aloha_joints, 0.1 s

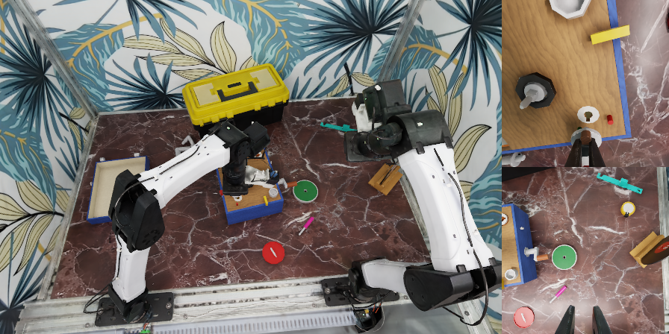R joints 7 71 91 -80 4 7, 267 -283 303, 49 0 -87, -1 -100 -1, 18. L joints -48 117 108 -79 -3 44, 273 13 137, 4 1 -100, -100 6 -4, 9. Camera -139 -7 882, 55 -3 -84, -8 -100 -1
[-0.844, 2.042, 1.884, -1.379, -0.050, 0.772, 0.10, 0.118, 1.237, 1.588, -1.400, 0.063, 0.116, 0.19]

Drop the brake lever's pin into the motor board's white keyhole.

[-0.846, 2.044, 1.882, -1.374, -0.035, 0.773, 0.00, 0.118, 1.237, 1.588, -1.400, 0.063, 0.116, 0.18]
